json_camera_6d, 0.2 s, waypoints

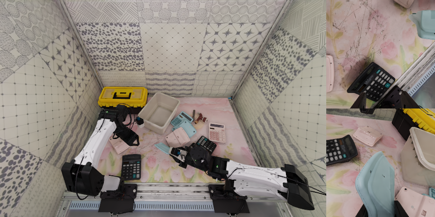R 53 241 722, -75 -10 65, 38 -87 32, 31. L -158 187 737, 36 63 69, 71 29 -64, 45. Camera 883, 0 -64 -77
{"right": {"position": [0.053, 0.241, 0.722], "rotation": [-0.533, -0.488, -0.691, 0.383, -0.868, 0.317], "gripper": 0.031}, "left": {"position": [-0.158, 0.187, 0.737], "rotation": [0.602, -0.722, 0.342, 0.711, 0.289, -0.641], "gripper": 0.045}}

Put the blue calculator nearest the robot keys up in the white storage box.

{"right": {"position": [0.025, 0.219, 0.714], "rotation": [-0.278, -0.771, -0.573, 0.435, -0.633, 0.641], "gripper": 0.000}, "left": {"position": [-0.135, 0.162, 0.724], "rotation": [0.826, -0.560, -0.060, 0.369, 0.618, -0.694], "gripper": 0.046}}
